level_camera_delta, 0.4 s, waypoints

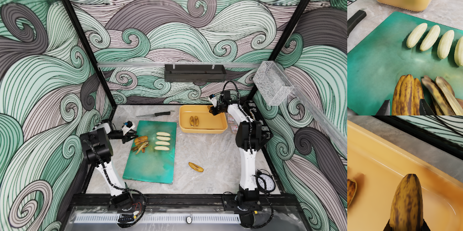R 295 802 732, -29 80 53, 88 0 48, 25. L -253 808 520, 79 51 34, 40 0 -92, 30. Camera 892, 0 76 65, 100 0 0

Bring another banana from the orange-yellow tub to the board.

R483462474497494500497 L500500500500500500501
